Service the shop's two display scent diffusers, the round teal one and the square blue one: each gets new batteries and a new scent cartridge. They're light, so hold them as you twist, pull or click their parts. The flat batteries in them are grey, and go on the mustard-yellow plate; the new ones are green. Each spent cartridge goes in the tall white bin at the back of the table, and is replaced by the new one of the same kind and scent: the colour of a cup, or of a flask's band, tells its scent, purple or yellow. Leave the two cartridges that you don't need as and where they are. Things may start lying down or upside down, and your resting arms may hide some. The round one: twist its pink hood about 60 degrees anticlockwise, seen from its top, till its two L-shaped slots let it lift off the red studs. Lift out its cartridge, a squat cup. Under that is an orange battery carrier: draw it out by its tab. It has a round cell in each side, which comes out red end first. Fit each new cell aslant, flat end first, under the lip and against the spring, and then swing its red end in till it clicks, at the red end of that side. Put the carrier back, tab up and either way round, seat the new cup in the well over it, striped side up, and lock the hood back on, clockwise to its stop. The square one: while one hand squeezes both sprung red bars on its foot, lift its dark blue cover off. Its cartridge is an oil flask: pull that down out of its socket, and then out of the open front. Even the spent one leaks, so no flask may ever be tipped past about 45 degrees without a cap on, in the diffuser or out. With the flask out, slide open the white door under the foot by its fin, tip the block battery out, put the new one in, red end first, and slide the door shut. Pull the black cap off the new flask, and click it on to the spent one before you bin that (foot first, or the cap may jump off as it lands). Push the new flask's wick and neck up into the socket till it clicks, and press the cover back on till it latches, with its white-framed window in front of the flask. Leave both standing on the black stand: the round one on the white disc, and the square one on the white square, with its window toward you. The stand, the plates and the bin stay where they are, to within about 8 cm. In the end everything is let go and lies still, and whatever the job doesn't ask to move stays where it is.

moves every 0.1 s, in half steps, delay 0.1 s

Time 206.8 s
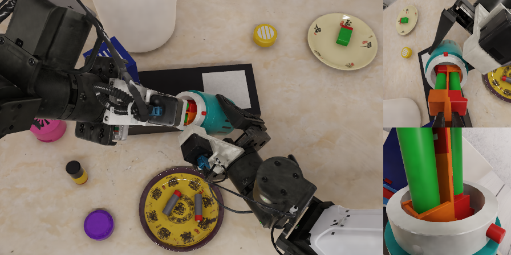C566 R505645326451510586563435543066 L487624316561574528485546412005

L504494501499488510496
L497492501498490508496
L493492502497490503496
L491492501497492503496
L494492500497494501496
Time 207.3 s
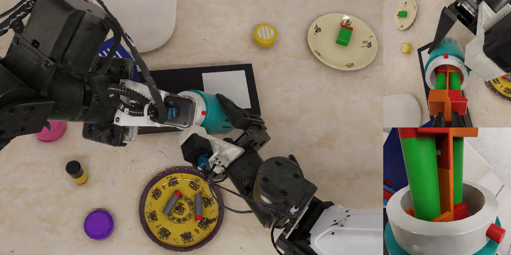C566 R505645326451510586563435543066 L489625316557576530485546412005

L494492500497494501496
L494492500
L496494499
L498496499
hold
